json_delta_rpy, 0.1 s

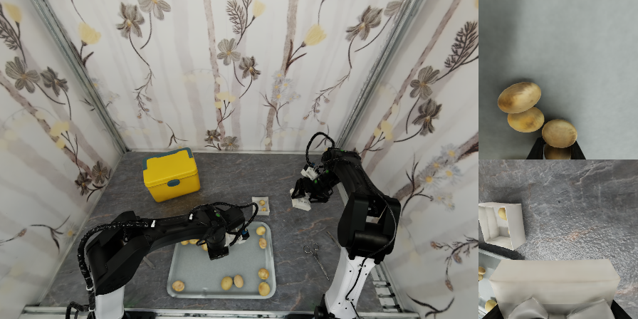R 391 -296 116, 2 43 -90, 0 -90 -43, 72. L 220 26 18, -1 0 -100, -95 -31 1, 20. Camera -44 -50 803, 68 0 -73, 1 -100 1

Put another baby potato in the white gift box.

{"right": {"grip": 0.73}, "left": {"position": {"x": 0.2, "y": 0.0, "z": 12.6}, "rotation": {"roll": -0.4, "pitch": -0.2, "yaw": 0.6}, "grip": 0.17}}
